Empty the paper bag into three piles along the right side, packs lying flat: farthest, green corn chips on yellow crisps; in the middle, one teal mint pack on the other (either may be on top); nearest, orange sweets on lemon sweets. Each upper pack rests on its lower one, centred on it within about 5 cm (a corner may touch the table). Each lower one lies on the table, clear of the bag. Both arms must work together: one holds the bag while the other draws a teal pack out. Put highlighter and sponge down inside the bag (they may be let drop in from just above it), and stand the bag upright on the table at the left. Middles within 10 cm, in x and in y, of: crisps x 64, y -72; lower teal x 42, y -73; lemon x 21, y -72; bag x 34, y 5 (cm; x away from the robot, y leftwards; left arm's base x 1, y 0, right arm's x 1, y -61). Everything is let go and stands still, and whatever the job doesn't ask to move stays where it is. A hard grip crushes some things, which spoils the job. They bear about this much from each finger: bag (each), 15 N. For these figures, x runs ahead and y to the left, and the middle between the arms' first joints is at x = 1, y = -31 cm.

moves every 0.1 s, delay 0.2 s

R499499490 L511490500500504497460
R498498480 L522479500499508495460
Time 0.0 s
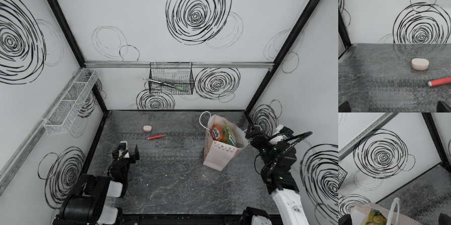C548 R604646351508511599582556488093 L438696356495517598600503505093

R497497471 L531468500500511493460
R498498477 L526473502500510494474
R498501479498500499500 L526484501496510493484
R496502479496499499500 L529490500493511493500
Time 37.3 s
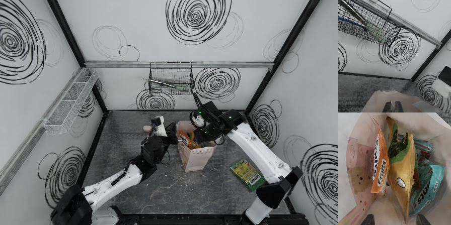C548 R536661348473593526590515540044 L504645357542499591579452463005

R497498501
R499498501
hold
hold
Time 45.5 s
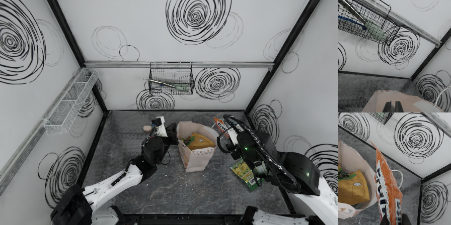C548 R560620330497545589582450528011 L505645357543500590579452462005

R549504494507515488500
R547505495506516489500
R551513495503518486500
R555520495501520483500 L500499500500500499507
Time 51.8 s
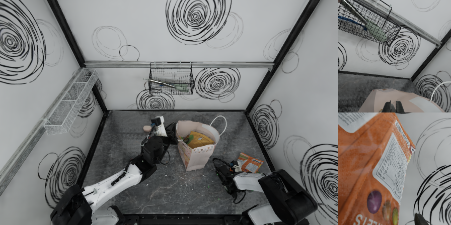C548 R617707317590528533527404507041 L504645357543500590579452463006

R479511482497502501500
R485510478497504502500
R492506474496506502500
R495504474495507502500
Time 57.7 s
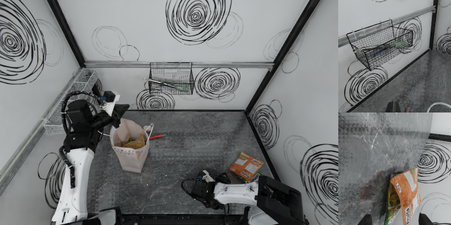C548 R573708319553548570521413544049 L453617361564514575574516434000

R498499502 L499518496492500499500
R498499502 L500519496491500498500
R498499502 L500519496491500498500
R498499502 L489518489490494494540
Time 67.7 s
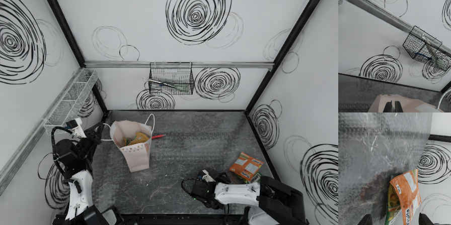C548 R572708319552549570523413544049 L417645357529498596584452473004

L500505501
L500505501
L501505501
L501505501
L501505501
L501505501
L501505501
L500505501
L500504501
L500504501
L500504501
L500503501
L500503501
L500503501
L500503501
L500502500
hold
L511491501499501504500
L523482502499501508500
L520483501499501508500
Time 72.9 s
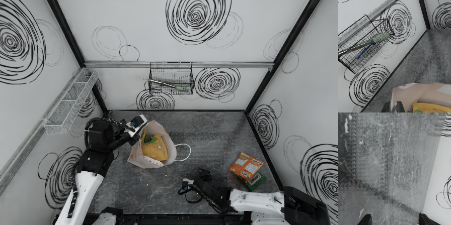C548 R538708325487560579489420559049 L472630348562523575561547436007

R460484504506477509500 L512554491493495517507
R456484503507474509500 L512561492492493519500
R463486502507479508500 L506560493490493518500
R461485502508477509500 L506567492489492521500
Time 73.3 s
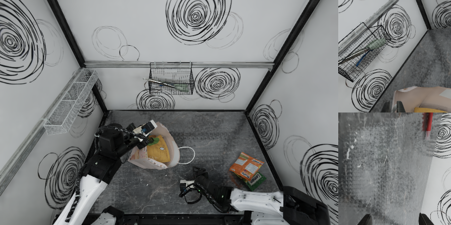C548 R531707326471557576482418555049 L481631344562519576558555440008

R458483501509474510500 L505572493489491523500
R464483502508479509500 L501571494488491522500
R463481500509477510500 L498575495487491524500
R469480499509482509500 L486572501486489522500
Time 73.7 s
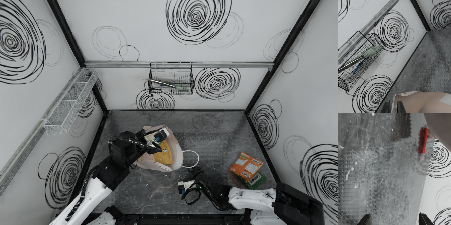C548 R524707327456555571475416549049 L491633340562517577554561443008

R476483499507486508500 L483571502485490522500
R482484498506490507500 L479569505483490521500
R485486499505493507500 L478569505483490521500
R479486500507487507500 L487576500484491524500
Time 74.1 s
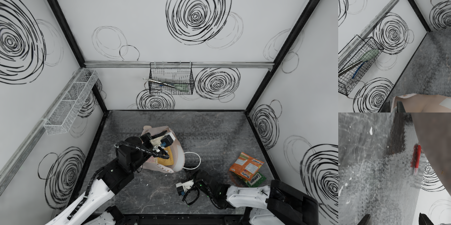C548 R519706326446551567472414543049 L495634338561515578554564445008

R480486501507488507500 L487576500484491524500
R483487501506490506500 L486576501483491523500
R486485500505493506500 L480574504482491523500
R488485500505495506500 L478573505482491522500
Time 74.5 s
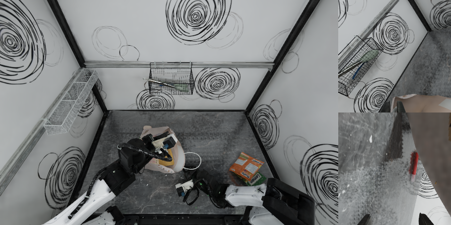C548 R517706326441549564470413539050 L497634337560515578554565447008

R490487501504496506500 L479573504482491522500
R491487501504497506500 L479573504482491522500
R492487502504498505500 L479573504482492522500
R494489502503499504500 L480573503482492522500
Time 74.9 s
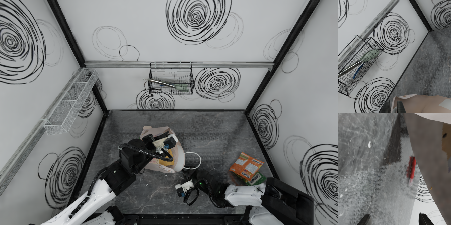C548 R515705326438548562470412537050 L496634338559514579554565447008

R495490502503499504500 L480574502481493523500
R496491502502499503500 L481574502481493523500
R497492502502500503500 L481574502481494523500
R497493502502500502500 L482574501481494523500
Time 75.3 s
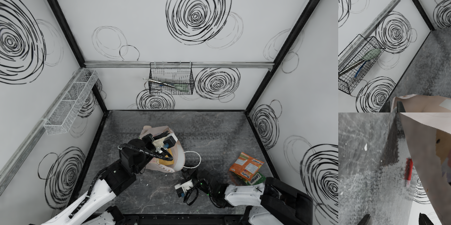C548 R514704326436546562471411536050 L496634338558514580556565448008

R498493502 L482574501481494523500
R500500500500500500500 L500500500500500500500
R500500500
L500505500
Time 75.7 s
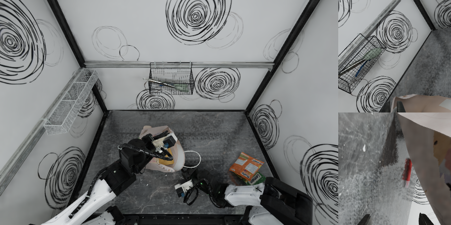C548 R514704326435545562472411535050 L496634338557514581556565449008

L500506500
L500506500
L488501502495500497500
L477497504492500491500
L467493505489501487500
R502505499 L463494504486502486500
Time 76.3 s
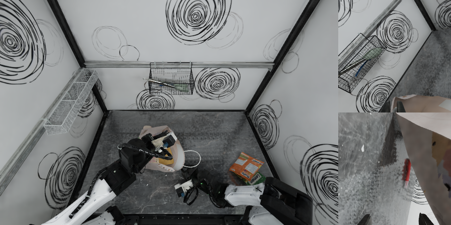C548 R514703326435544562472410534050 L495634339557513581558563449008

R509506499500506498500 L467497499485503485500
R517506499502511499500 L473498496485505483500
R524506499504516500500 L478496493487507482500
R529507499504519500500 L479495494487507481500
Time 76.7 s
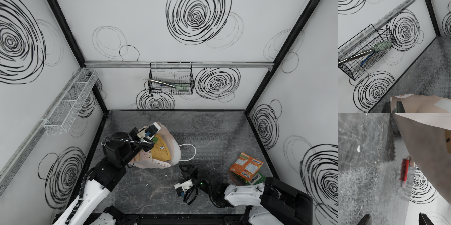C548 R514702326435542563473410533050 L482630344556512582569548446007

R531505501505521501500 L478494493488507480500
R532501504506523502500 L477491493490508479500
R533501504506523503500 L475485493493508479507
R534503504506524503500 L475476493497509479500
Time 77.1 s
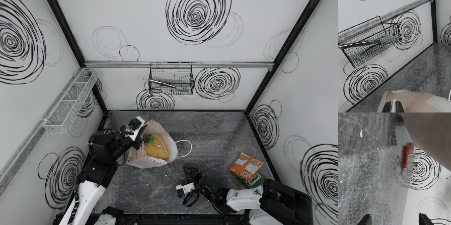C548 R520703325446538575478408531050 L469632346556514581578524442005

R535505503506524502500 L477468497500510483500
R536507502506523501500 L478462501503511488507
R530506502504518501500 L491460498506511493500
R523504503502513501500 L491454499509511496500
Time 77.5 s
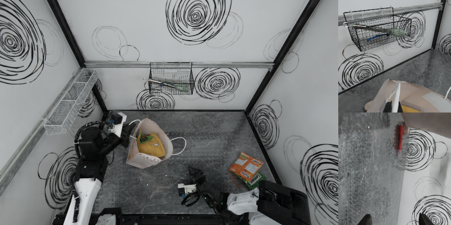C548 R526702326458532585485405528050 L457634350556514581582503443003

R516504502501509501500 L488450499511510498500
R512506500500506500500 L491449497513509500500
R510507499499505499500 L485447501515507503500
R510509498499504498500 L484443502518508507500
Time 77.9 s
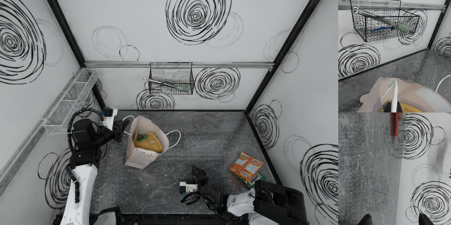C548 R530701327467527590491404526050 L448637356558521578581485444003

R508509498499503497500 L487442501520508508500
R507508499499502497500 L485442503522507511500
R503503499 L488443501524507512500
L485443503524507513500
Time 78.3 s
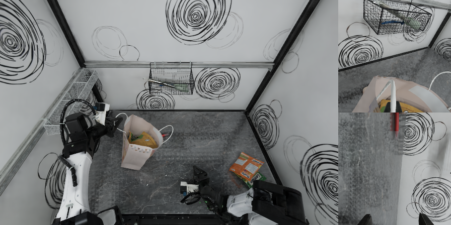C548 R532703326470528591490404527050 L441638360559525577581478445002

L491443501525506513500
L493444500525506513500
L494444500525506513500
L492445502524505513500
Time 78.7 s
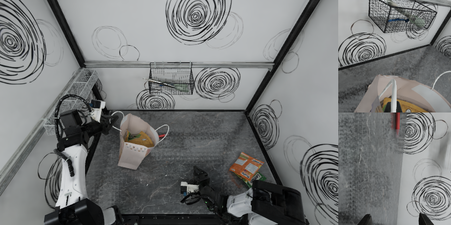C548 R532703326470528591490404527050 L436639363560528575580478445002

L492445502524505513500
L494445501524505512500
L494446501524505512500
L494446502524504512500
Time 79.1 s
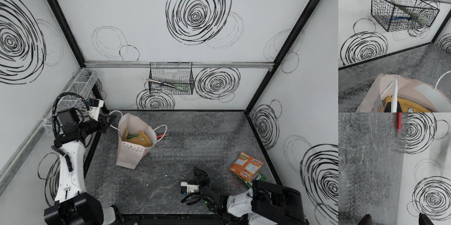C548 R533704326471529591489404527050 L433639364559530574580479445002

L494446502524504512500
L496446501524504512500
L498446500524504511500
L500445499525505511500
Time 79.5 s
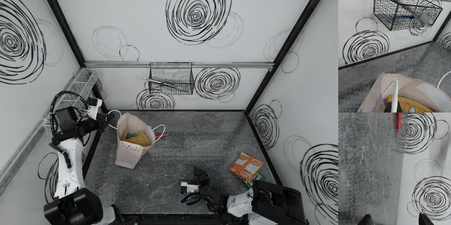C548 R532704326471529591490404527050 L430639365559532574581479445002

L500445499525505511500
L500445499525505511500
L500445500525504511500
L501447500524504510500
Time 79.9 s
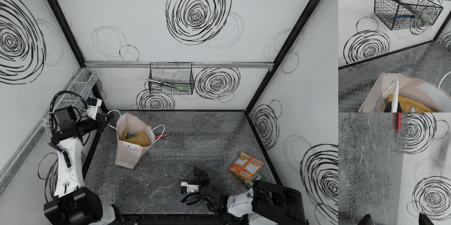C548 R532703326471529591490404527050 L430639365559532574581480444002

L503453500522505508500
L504461499519504507500
L506470498515504505500
L506478498511503504500
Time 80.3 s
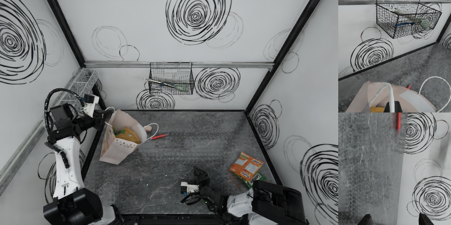C548 R532703326471529591490404527050 L428632366558527577581490442003

L504484500508502503500
L500491503505500503500
L498497504502499502500
L497500504
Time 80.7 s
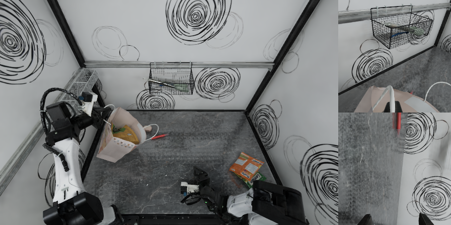C548 R532703326471529591490404527050 L430626365561521577579497439003

L497501504
L497502503
L497504503
L498504502
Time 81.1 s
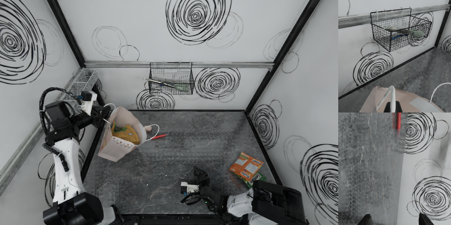C548 R532703326471529591490404527050 L430625365561520577579499438003

L498504502
L499504501
L499503501
L500503501
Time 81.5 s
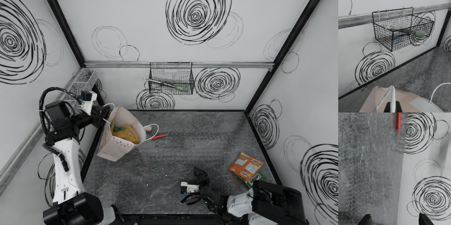C548 R532703326471529591490404527050 L429625365559521578580500440003

L500503501
L500503501
L500503501
L499503501
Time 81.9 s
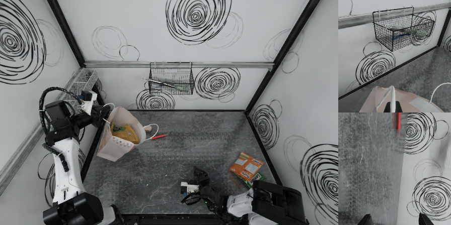C548 R532703326471529591490404527050 L429625365559521578580500440003

L500502501
hold
hold
hold
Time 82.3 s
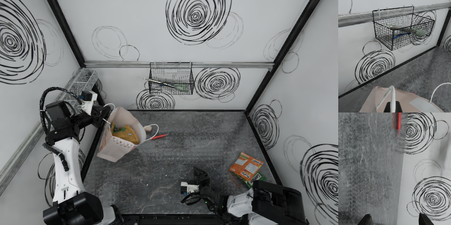C548 R532703326471529591489404527050 L429626366559521578580499440003

hold
L505508493502503500500
L510516486503506500500
L515523480504509500500
L519521475506511501500
L521514476508511502500
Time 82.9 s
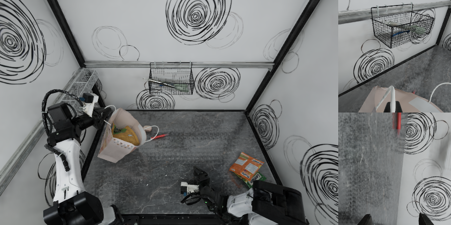C548 R532703326470529591489404527050 L430632364561522576578497438002

L522509479509511504500
L526507482510509507500
L529511484508508510500
L533514484507506513500
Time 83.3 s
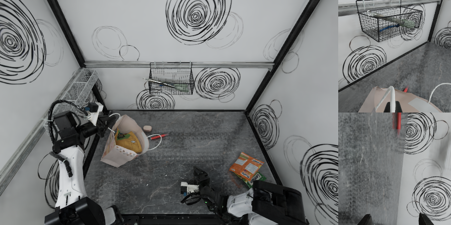C548 R532703326470529591489404527050 L435636359566520572574501433002

L531516485506503514500
L532518484506500515500
L532520485505498516500
L531522487505497516500
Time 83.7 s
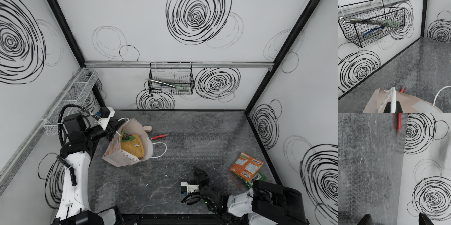C548 R532703326470529591489404527050 L447637355570522568567514427003

L529523489505496516500
L527524490505495516500
L526525492506494516500
L524526493506493515500
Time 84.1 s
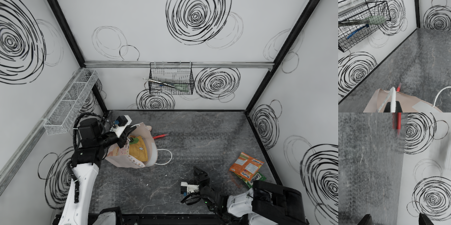C548 R532703326470529591489404527050 L461641349569528567561527425003

L522526495506492515500
L520527496506492515500
L519528497506491515500
L518529498507491515500
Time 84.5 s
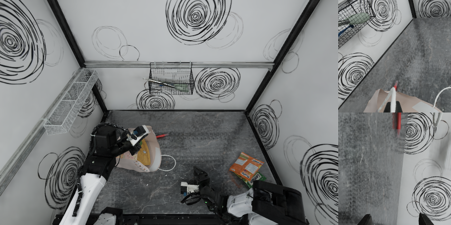C548 R532703326470529591489404527050 L473647343566535567554540426003

L517529498508491514500
L515529499508491514500
L512527500508491513500
L504522503506491510500
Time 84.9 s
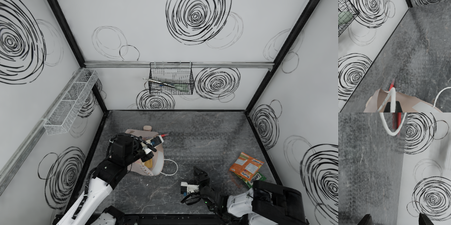C548 R532703326470529591489404527050 L484655339561540568547551428003

L502521505505491509500
L502520506504492508500
L503521505504493509500
L500520504503494507500
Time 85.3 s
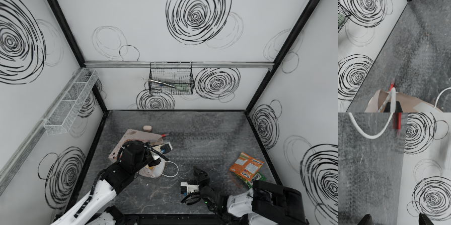C548 R532703326470529591489404527050 L490659337556541572544558432003

L498518504502494506500
L498517504502494506500
L499519503502495506500
L499519502502495506500
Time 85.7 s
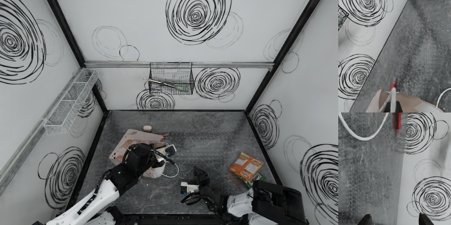C548 R532703326470529591489404527050 L493661336553542574542562434003

L499519502501495506500
L499519502501495506500
L497517502501496505500
L495516502500496504500
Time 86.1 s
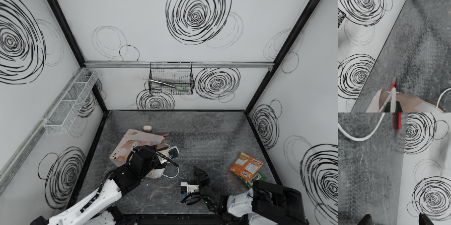C548 R532703326470529591489404527050 L495663336552542575541565435003

L494516502500497504500
L494516502500497504500
L495516502499497504500
L495516501499497504500
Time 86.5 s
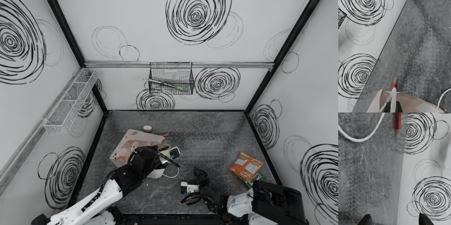C548 R532703326470529591489404527050 L495663336551542576541566437003

L495516501499498504500
L495516500498498504500
L495516499497498504500
L495516498496499505500
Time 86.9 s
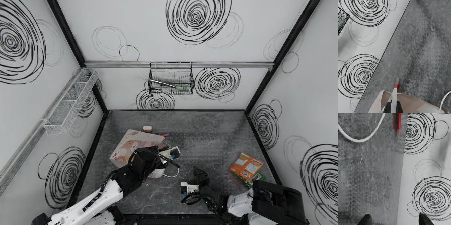C548 R532703326470529591489404527050 L495663337550539577542567439003

L494516498495499505500
L495515498495499504500
L496515497495499504500
L496515498495499504500
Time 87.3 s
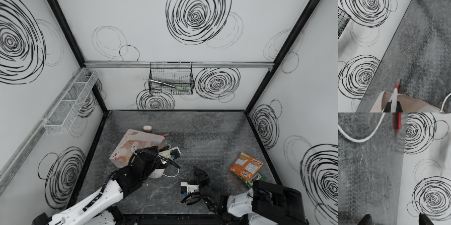C548 R532703326470529591489404527050 L496663337550538578542568440003

L496514498495499504500
L496514498496499504500
L496512498496499504500
L496512498496499503500
L496511498496499503500
L496511498496499503500
L496511498496499503500
L496511498496499503500
L496511498496499503500
L496511498496499503500
L496511498496499503500
L496511498496499503500
R491500501499493501500 L498507499498500502514
R483500502499485501500 L500502500500500500509
R476500502499479501500 L502496501502501498516
R473501501499476500500 L508475504507501492510
R470504497498474499500 L514473508505500492507
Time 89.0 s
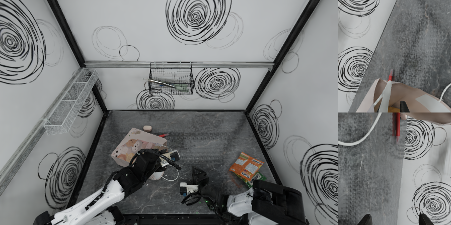C548 R530703327463529589490404527050 L493671335545548576537567436016

R468504496498472499500 L520470513504498493500
R467502496498472500500 L524468516502496494500
R466502495499472501500 L526466515500496494500
R466502493499471501500 L523468510502498492495
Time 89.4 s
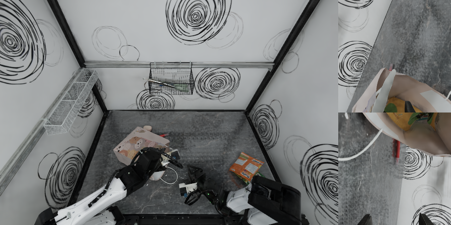C548 R523703327445530578485405526050 L493673337539552576537567435025

R467504491498471500500 L520468506504500489495
R470503491498472500500 L518468503506502488494
R473504490498475500500 L519468503506504488494
R478509490497478498500 L519469503506504488494
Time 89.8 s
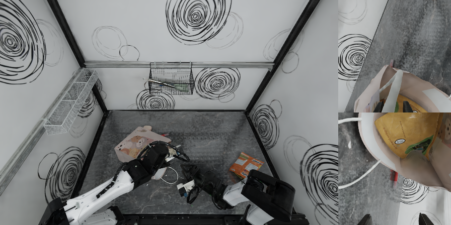C548 R514702328427529562481404522050 L494673340532557576538566435020

R486511490497484497500 L520469502506505488494
R490512492497487497500 L520471502506505488495
R492514493496489497500 L517473503506504489495
R492515496496489496500 L512476505506502491500
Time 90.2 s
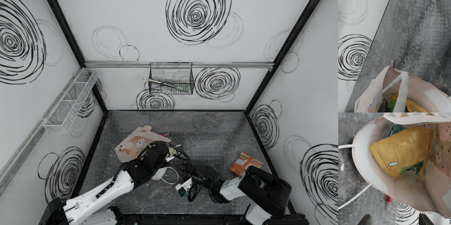C548 R507700326416526547480404518050 L495671340533556576538565435012

R491513497496489497500 L506481507506500493500
R491513496496489497500 L503484507505498495500
R494515496496492496500 L500489506504498496500
R498516496496494495500 L498492505503498498495
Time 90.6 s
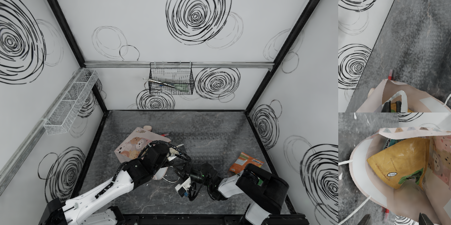C548 R504699326411525539479403515050 L499668339540552575539564434007

R501516497496497495500 L498497503502498499495
R502515498496498496500 L498498501
R502514499496499496500 L499498501
R502514500496499496500 L498498502
